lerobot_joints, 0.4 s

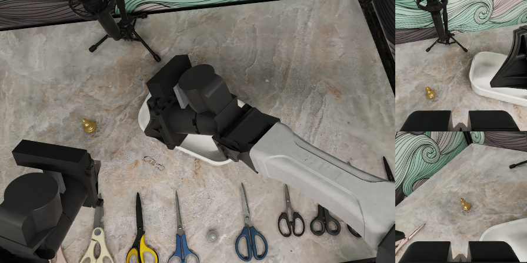R joints 38 109 79 -3 -25 12, 360 72 129, 35 80 -49, 73 -56 -39, 0. L joints -27 60 43 -14 -7 -6, 297 173 157, 81 -27 -51, -30 -95 2, 0. Camera 139 6 735, 33 -5 -94, -14 -99 0
{"right_j1.pos": 37.5, "right_j2.pos": 109.3, "right_j3.pos": 79.4, "right_j4.pos": -3.1, "right_j5.pos": -24.9, "right_j6.pos": 11.6, "right_grip.pos": 0, "left_j1.pos": -26.8, "left_j2.pos": 59.9, "left_j3.pos": 42.7, "left_j4.pos": -14.0, "left_j5.pos": -7.5, "left_j6.pos": -5.7, "left_grip.pos": 0}

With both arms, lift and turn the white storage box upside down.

{"right_j1.pos": 26.3, "right_j2.pos": 111.7, "right_j3.pos": 80.1, "right_j4.pos": -3.7, "right_j5.pos": -43.5, "right_j6.pos": -8.7, "right_grip.pos": 0, "left_j1.pos": -38.6, "left_j2.pos": 65.9, "left_j3.pos": 38.4, "left_j4.pos": -1.4, "left_j5.pos": -11.9, "left_j6.pos": -7.3, "left_grip.pos": 0}
